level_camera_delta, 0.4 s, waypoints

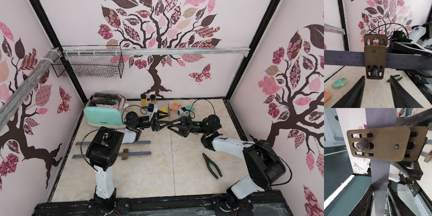R 54 594 421, -99 -14 -4, -14 99 0, 27. L 42 638 496, 99 -14 5, 4 -5 -100, 50. Camera 889, 1 74 67, 100 -2 0

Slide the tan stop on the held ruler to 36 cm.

R499509499497499497473 L489493504467505499501
